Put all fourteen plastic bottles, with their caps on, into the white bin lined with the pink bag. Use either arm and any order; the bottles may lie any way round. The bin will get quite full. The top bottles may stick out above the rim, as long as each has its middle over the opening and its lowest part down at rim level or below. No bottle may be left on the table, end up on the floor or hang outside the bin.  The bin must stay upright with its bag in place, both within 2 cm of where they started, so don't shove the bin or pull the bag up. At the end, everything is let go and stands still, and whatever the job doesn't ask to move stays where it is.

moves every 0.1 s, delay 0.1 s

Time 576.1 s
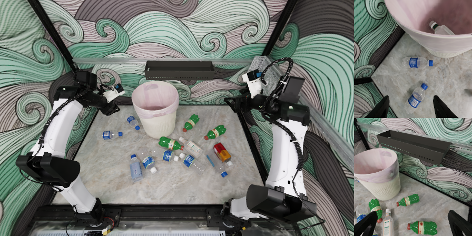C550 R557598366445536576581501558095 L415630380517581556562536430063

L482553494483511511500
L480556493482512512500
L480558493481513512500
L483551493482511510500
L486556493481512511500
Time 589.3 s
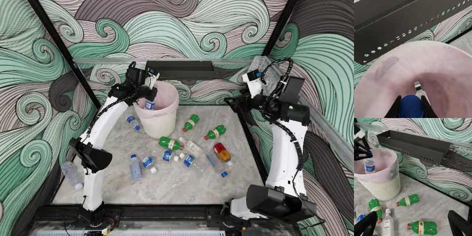C550 R557598366445536576581501558095 L465623402525558578588521456029

L500531524495493493500
L499535524494493492500
L498542525492492493500
L498544523492492493500
L501531519495495494500
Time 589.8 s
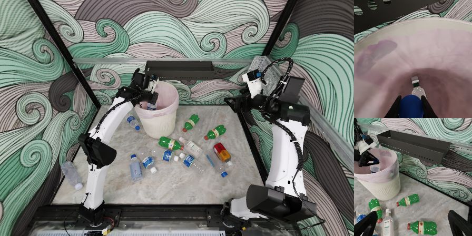C550 R557598366445536576581501558095 L463638407521567571592511463029

L502522515497496494514
L502519514498497494500
L502512513500498496509
L502510513501499497500
L503498510504501499500
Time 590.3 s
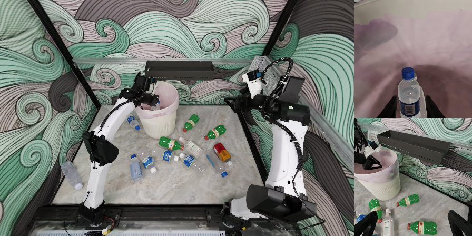C550 R557598366445536576581501558095 L462643408521570569594505466042

L505485506506503500500
L505467499510507501500
L504448491513511503500
L503432482516514504500
L502419474518516504500
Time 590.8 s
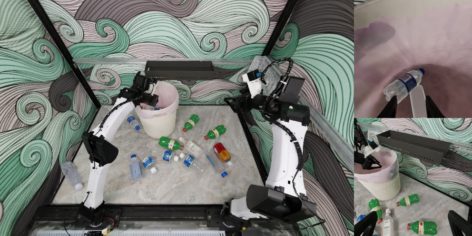C550 R557598366445536576581501558095 L462639406523569569591509461042

L502431481516513502500
L503443481514513503500
L504457481511513505500
L505470487509510504500
L505473492508507502500
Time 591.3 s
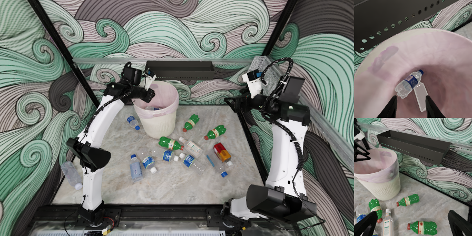C550 R557598366445536576581501558095 L460622398529563572585518450042

L506476497508505500500
L506482500507504500500
L506481501507503499500
L506481502507503498500
L506481502507503498500
